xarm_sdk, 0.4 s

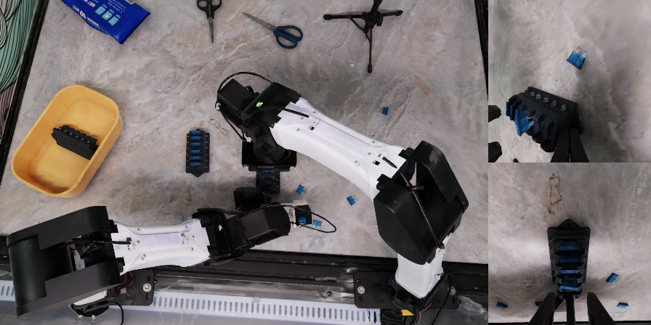R 245 -32 70, -1 -3 -100, -2 -100 3, 29. L 192 -26 21, 62 -33 -71, -77 -11 -63, 0. Camera -2 -5 845, 31 3 -95, 1 -100 -3
right.set_servo_cartesian([245.3, -31.8, 70.0, 178.2, 0.6, -1.3])
right.set_gripper_position(280)
left.set_servo_cartesian([192.0, -25.6, 21.4, -138.6, -18.9, -98.1])
left.set_gripper_position(0)

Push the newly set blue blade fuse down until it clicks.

right.set_servo_cartesian([243.6, -31.6, 65.4, 177.4, 0.6, -1.3])
right.set_gripper_position(272)
left.set_servo_cartesian([185.5, -14.7, 1.7, -141.7, -15.4, -97.5])
left.set_gripper_position(3)
